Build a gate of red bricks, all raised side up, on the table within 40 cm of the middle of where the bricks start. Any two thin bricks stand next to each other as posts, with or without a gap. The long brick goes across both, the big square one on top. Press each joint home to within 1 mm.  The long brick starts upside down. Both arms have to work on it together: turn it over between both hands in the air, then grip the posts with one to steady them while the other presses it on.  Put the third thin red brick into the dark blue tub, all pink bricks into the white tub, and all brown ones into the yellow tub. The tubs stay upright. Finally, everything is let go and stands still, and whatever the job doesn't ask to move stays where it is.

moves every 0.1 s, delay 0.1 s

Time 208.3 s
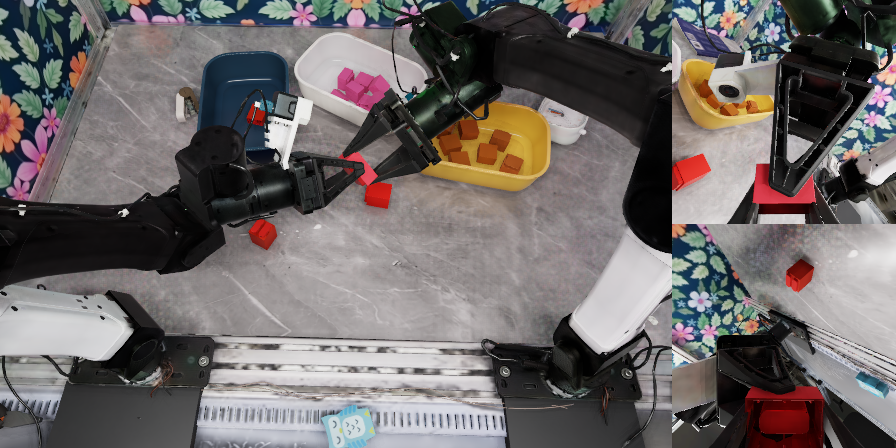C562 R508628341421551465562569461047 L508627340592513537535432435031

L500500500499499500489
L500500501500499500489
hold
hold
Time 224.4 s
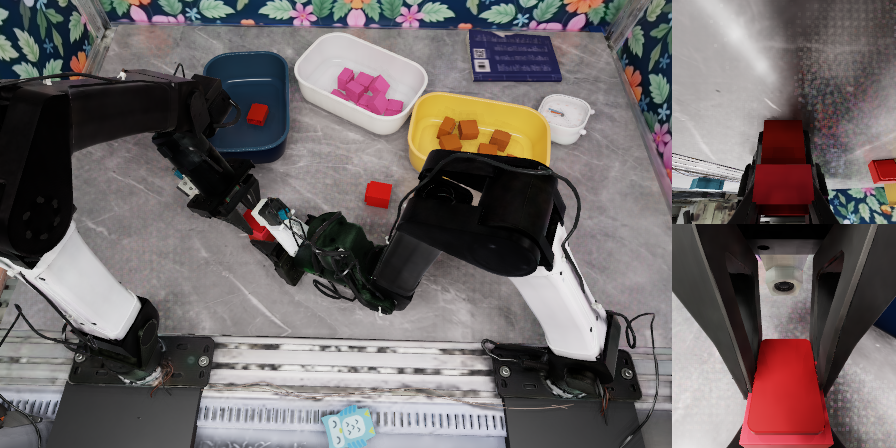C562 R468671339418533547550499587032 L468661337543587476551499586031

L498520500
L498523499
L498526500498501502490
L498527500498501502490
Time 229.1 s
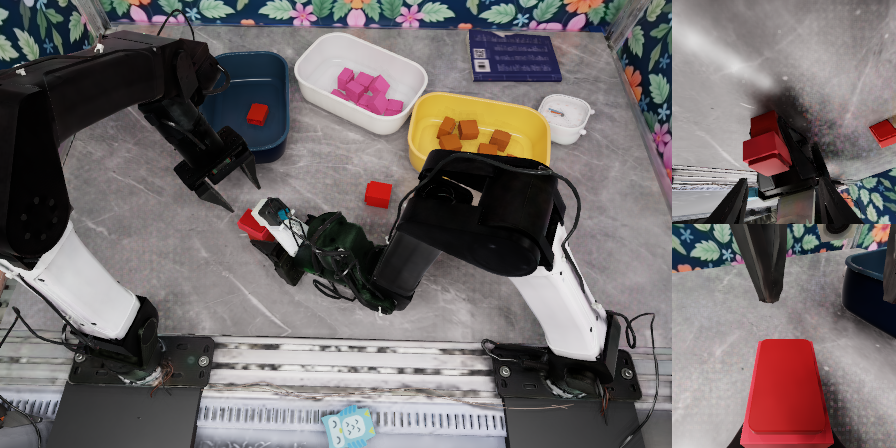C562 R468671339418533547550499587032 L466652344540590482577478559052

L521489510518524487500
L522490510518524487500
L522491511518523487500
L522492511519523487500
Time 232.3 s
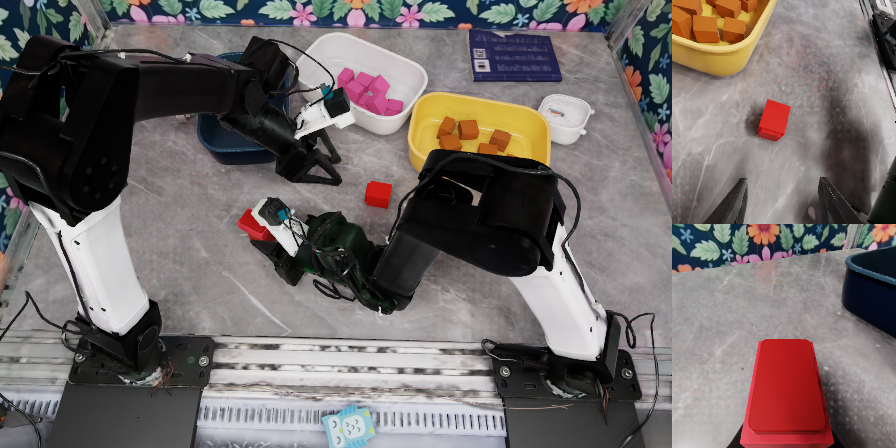C562 R468671339418533547550499587032 L503654358577561484495480402052

L524499506519515486500
L523500505516512487500
L521499504512509489500
L517498503508506491500
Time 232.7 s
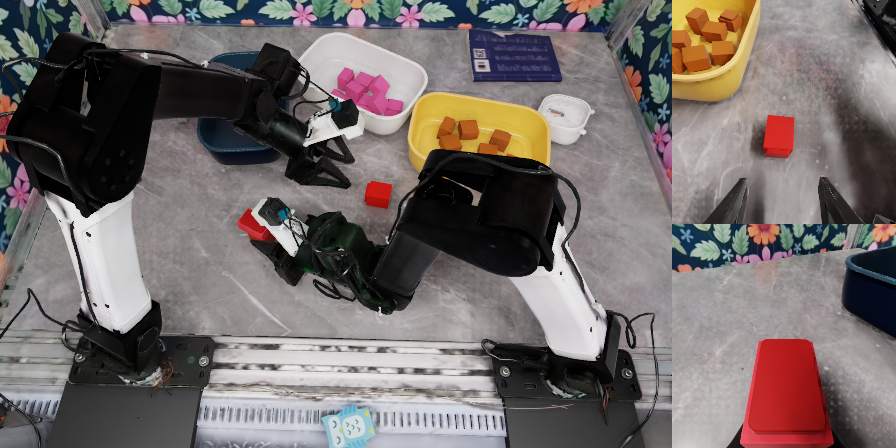C562 R468671339418533547550499587032 L507657359580558483484493402052

L514499501505504493500
L513500499503503494500
L512501498502503494500
L512503497501502495500
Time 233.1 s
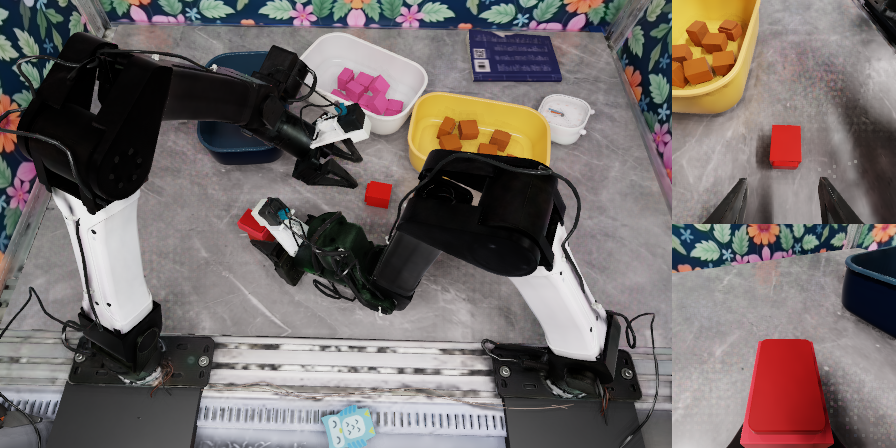C562 R468671339418533547550499587032 L510658359581557484481499402052

L509503497500502495500
L507501497499501496500
L505499498499501496500
L505498497499501496500
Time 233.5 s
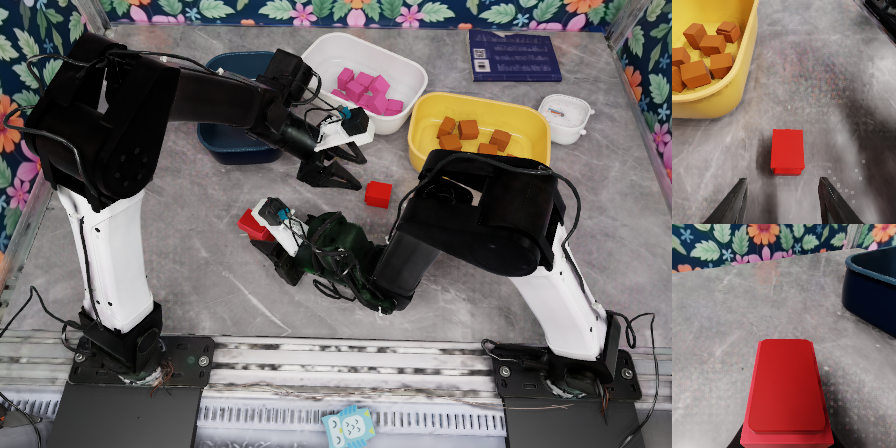C562 R468671339418533547550499587032 L511659359581556484480500402052

L505498497499501496500
L505498497499501496500
L504499497499501496500
L503499497499501497500
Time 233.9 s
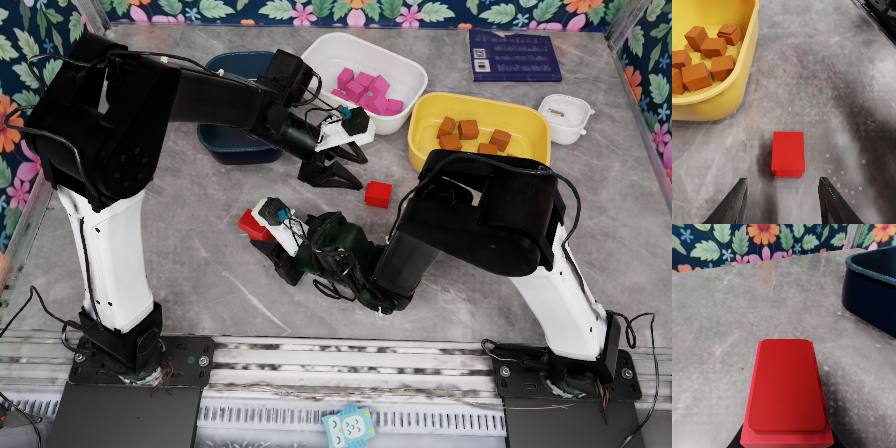C562 R468671339418533547550499587032 L512659359582555484480501402052

L502499498
hold
hold
hold
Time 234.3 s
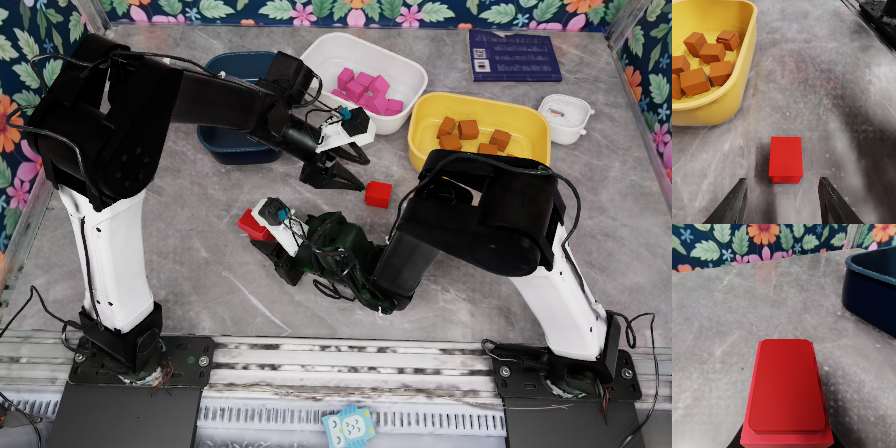C562 R468671339418533547550499587032 L513658359583553483479500402052

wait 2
L506510498
L514519497
L519526496
L521527499
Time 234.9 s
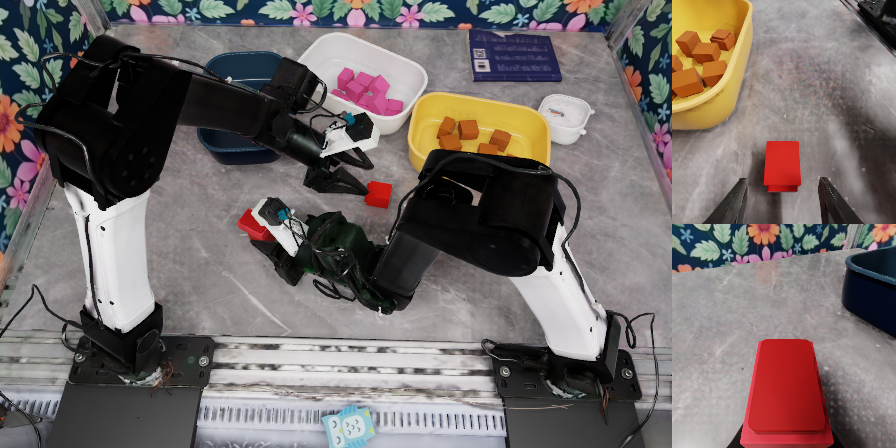C562 R468671339418533547550499587032 L515662357583552481478499402052

L517521503502498501500
L515516507504497501500
L509509509504497501500
L504505509504497501500
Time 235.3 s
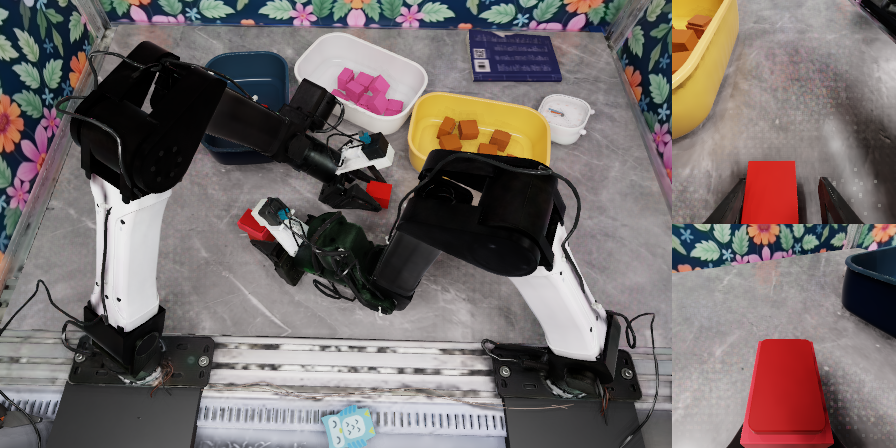C562 R468671339418533547550499587032 L521669354583552479477498403052

L500503509503497501500
L499502508503498501500
L499503507502498502500
L498503506502498502500
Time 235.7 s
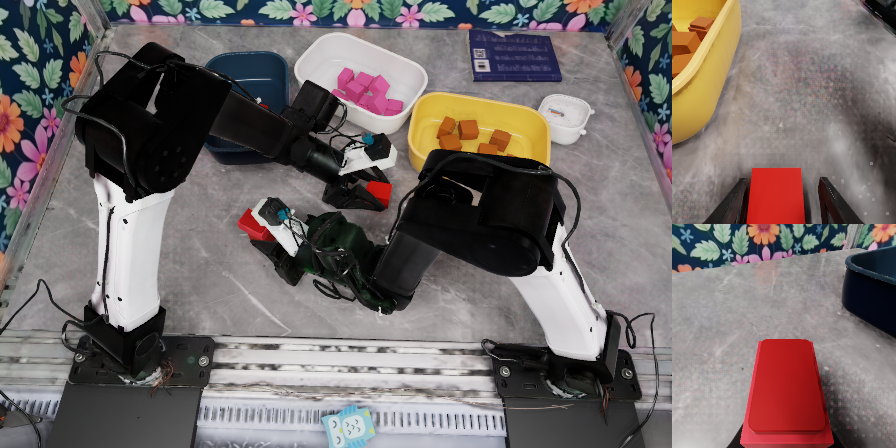C562 R468671339418533547550499587032 L522669355583552480477499403052

L499502506502498501500
L499500505
L500500503501499500467
L500500502500499500467
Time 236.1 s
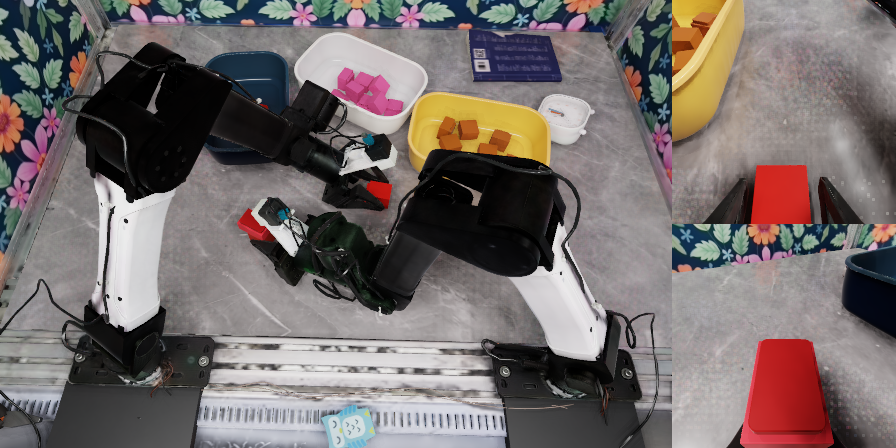C562 R468671339418533547550499587032 L522670356583553482479500402036

L500500501500500500483
L500500500500500500489
L500500500500500500489
L500500500500500500489
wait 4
L500483499
L500466499
L500455499
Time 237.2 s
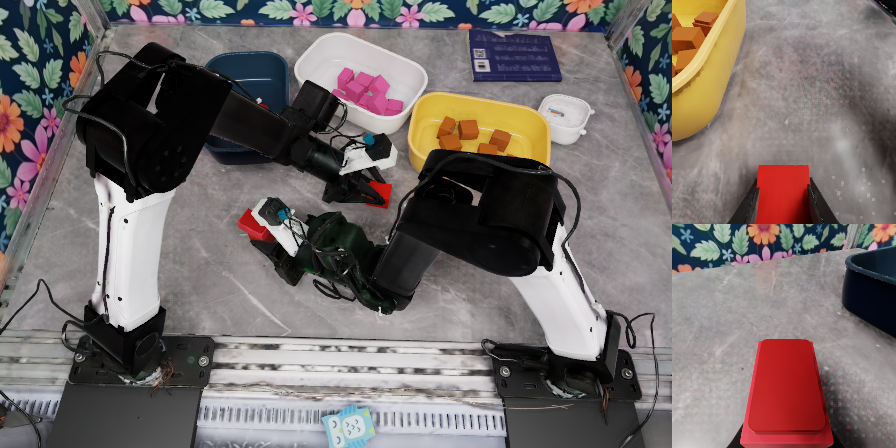C562 R468671339418533547550499587032 L521670356583553482479499402031

L500445501
L501455502
L500471499
L499486497
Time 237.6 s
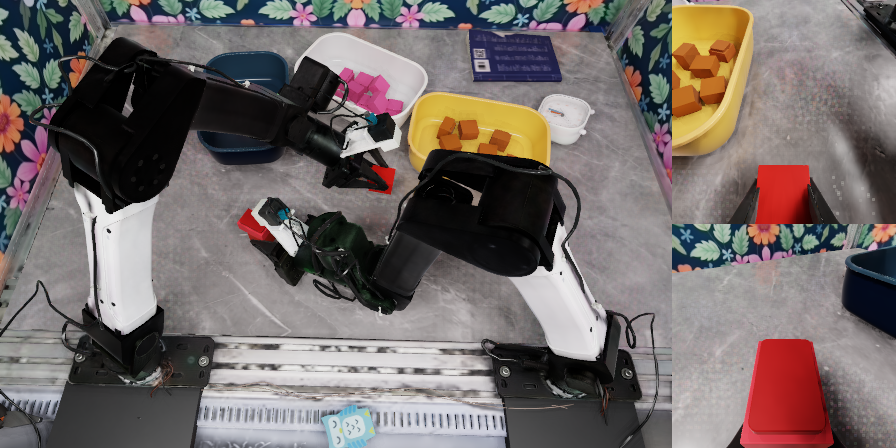C562 R468671339418533547550499587032 L522659357583553483479501402031

L498489497
L499488499
L500487499
L501487500
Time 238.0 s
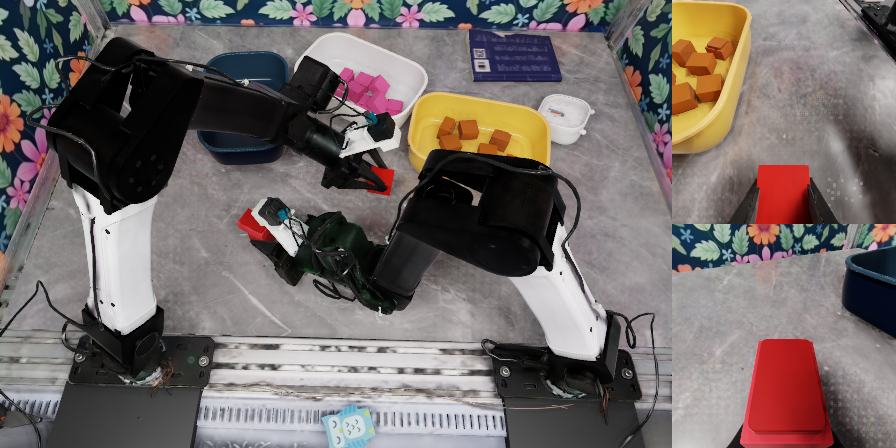C562 R468671339418533547550499587032 L521659356582554481479498402031

L501488501
L501492502
L501497501
hold
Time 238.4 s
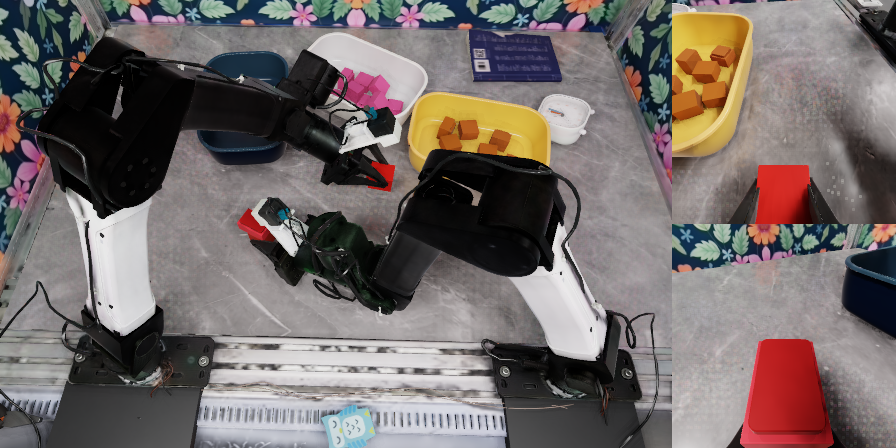C562 R468671339418533547550499587032 L521656356583553482479500402031

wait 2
L497500500496498501490
L495499500493495503490
L491498500487491505490
L487496501484487507490
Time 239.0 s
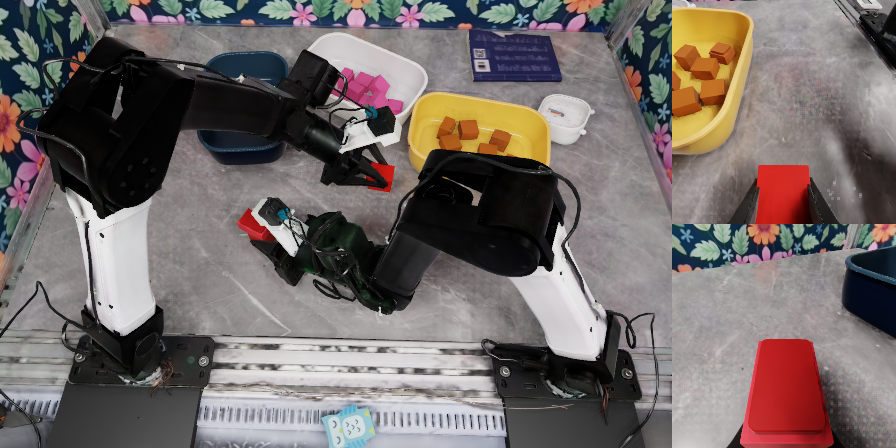C562 R468671339418533547550499587032 L521656355582554482482494402031

L484496503482485509490
L483497504480483510490
L482499503479482510490
L482500502478482510490
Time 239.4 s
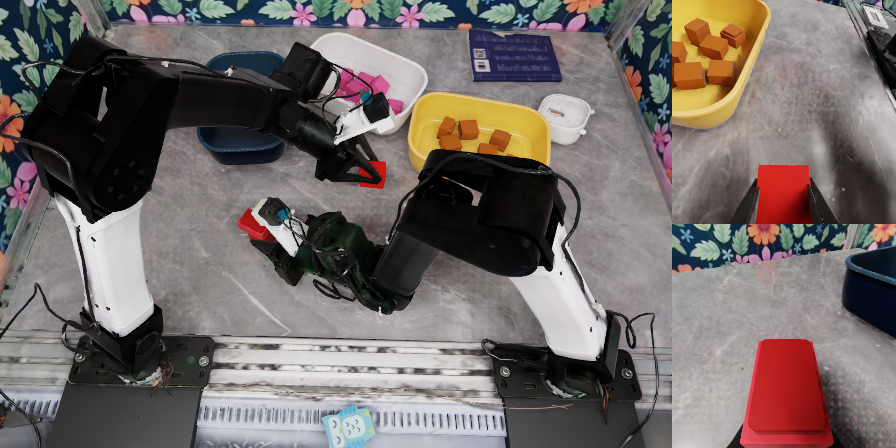C562 R468671339418533547550499587032 L517653356580558484498476403031

L482500501478482510490
L482500501479482510490
L482499501479481510490
L482499502479481510490
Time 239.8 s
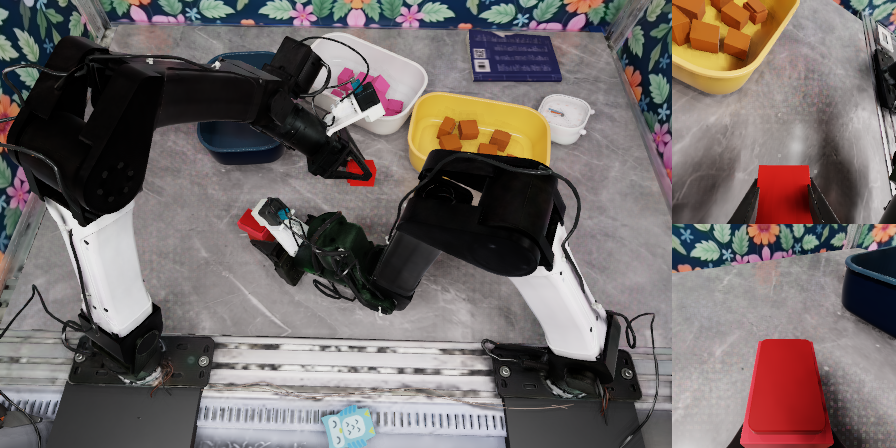C562 R468671339418533547550499587032 L512653356577561485515459410031

L482499502479481510490
L482499502479481510490
L481500501479481510490
L481500500480480510490
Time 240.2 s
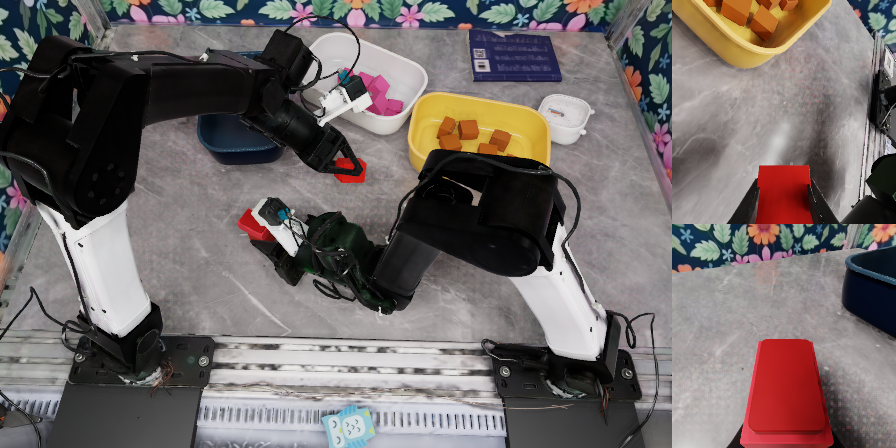C562 R468671339418533547550499587032 L507651357574566486537443426031

L481500500480480510490
L481500499480480510490
L481500499480480510490
L481501499480480510490
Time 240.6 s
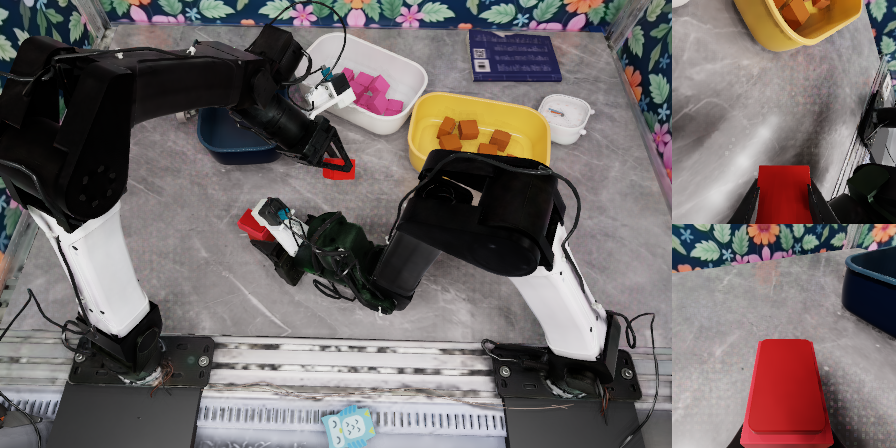C562 R468671339418533547550499587032 L503651357571570487552436444031

L481501498480480510490
L480501498480480511490
L476500497481479511490
L472500496482479512490
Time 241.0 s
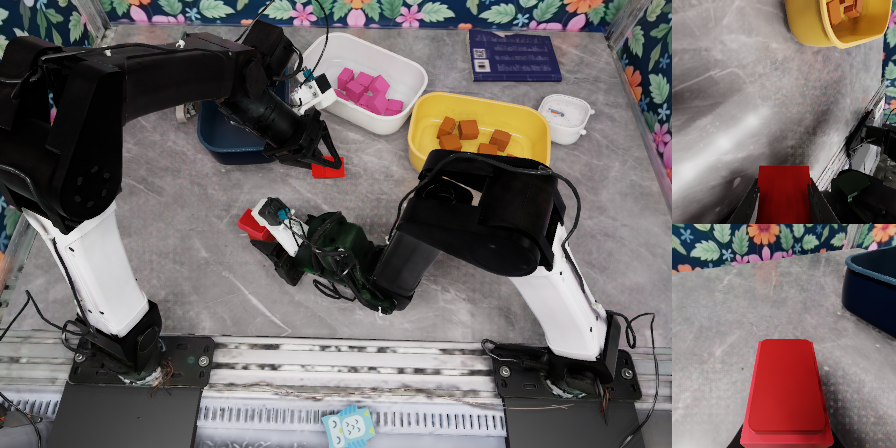C562 R468671339418533547550499587032 L498650357566574486568433471031

L469501494483478512490
L469502492483478512490
L468505490482478513490
L467509487481478513490
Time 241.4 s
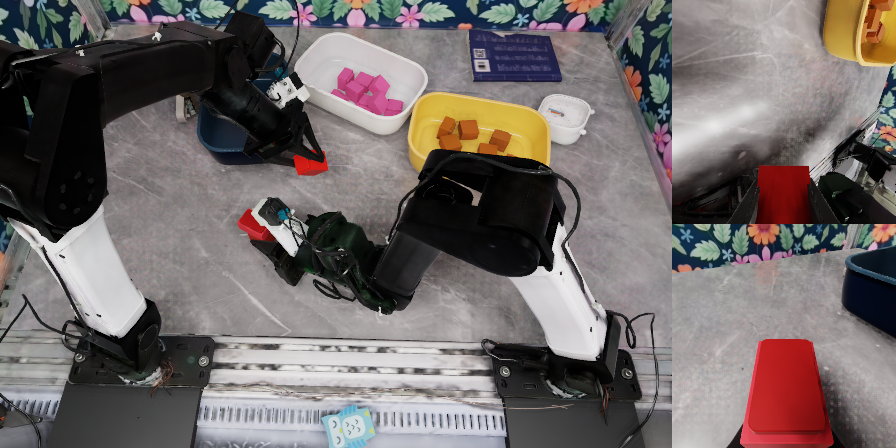C562 R468671339418533547550499587032 L491647357562577490577437492031

L466512484480478513490
L466513483479478513490
L467511483480478513490
L467510483480478513490
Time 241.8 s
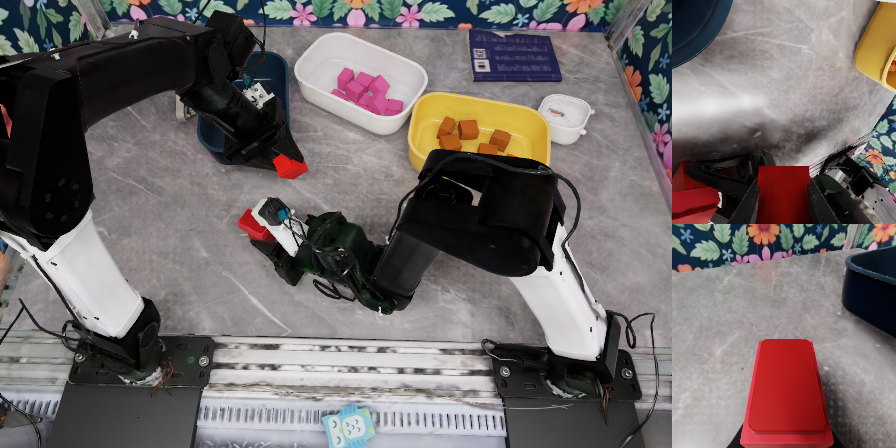C562 R468671339418533547550499587032 L483647356557582490582445518031

L466510481480478513490
L466511481480478513490
L466511480480478513490
L466511480480478513490
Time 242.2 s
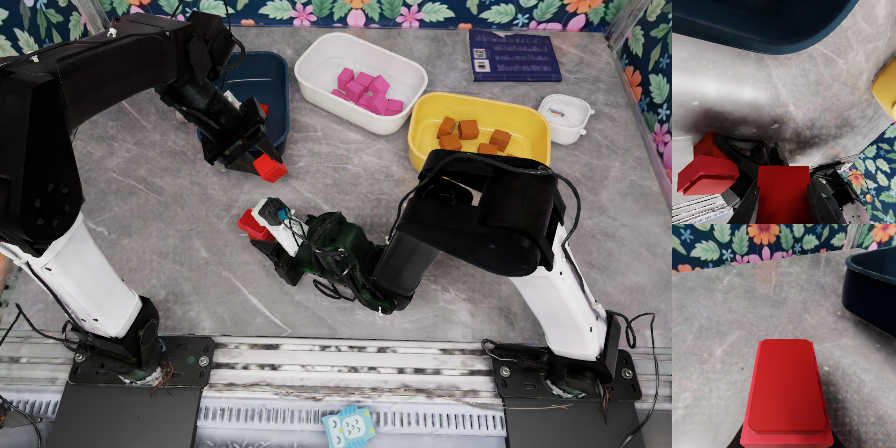C562 R468671339418533547550499587032 L475647354551585490580457543031

L466510479480478513490
L466510479479478513490
L467510478479478514490
L467509477479478514490
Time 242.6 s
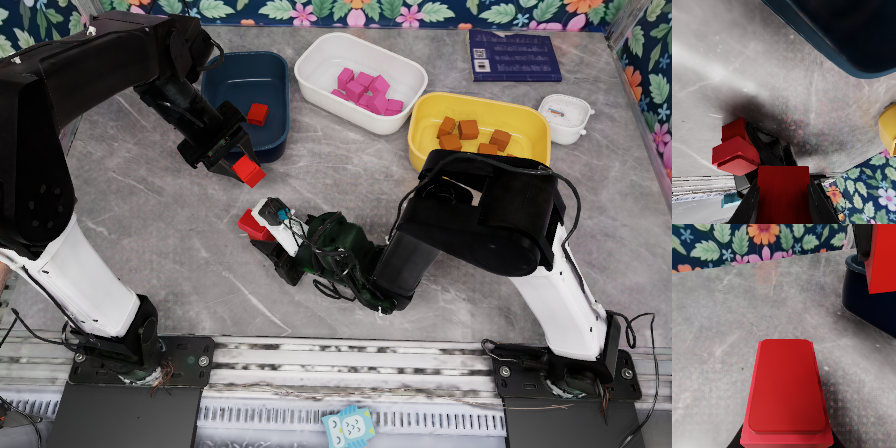C562 R468671339418533547550499587032 L465647352544589488570474567031

L473509477480478513490
L477508476480478513490
L487509474481484508490
L494510472482489503490
